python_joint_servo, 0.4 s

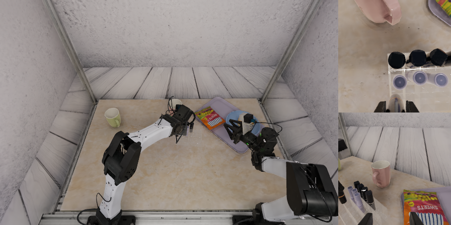R joints -4 84 29 52 -42 1, 387 -223 206, 79 60 -6, 60 -80 -6, 38. L joints -40 117 94 -36 -17 -28, 423 19 119, 56 -9 -82, -14 -99 2, 19. Camera -135 61 887, 66 0 -75, 0 -100 0
right.servo_j([-0.069, 1.475, 0.498, 0.901, -0.730, 0.010])
right.gripper.move(0.038)
left.servo_j([-0.693, 2.040, 1.633, -0.626, -0.289, -0.483])
left.gripper.move(0.019)

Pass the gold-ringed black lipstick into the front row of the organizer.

left.servo_j([-0.693, 2.039, 1.606, -0.576, -0.291, -0.481])
left.gripper.move(0.000)
